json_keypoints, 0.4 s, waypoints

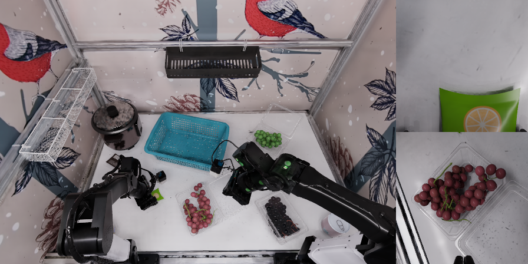R 177 -29 217, 10 52 -85, 91 -39 -12, 0. L 256 263 15, 21 -30 -93, -85 -52 -2, 76. Camera -118 61 885, 64 0 -77, -1 -100 -1
{"right": {"points": [164.0, -91.2, 318.3, 167.4, -25.0, 217.8, 185.7, -32.7, 215.3]}, "left": {"points": [231.1, 299.4, 126.7, 215.0, 238.5, 14.0, 296.8, 288.2, 16.1]}}

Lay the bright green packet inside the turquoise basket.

{"right": {"points": [163.6, -90.8, 318.8, 167.5, -25.0, 218.0, 185.7, -32.9, 215.5]}, "left": {"points": [224.8, 297.6, 128.1, 219.7, 247.8, 14.8, 272.0, 279.0, 15.2]}}
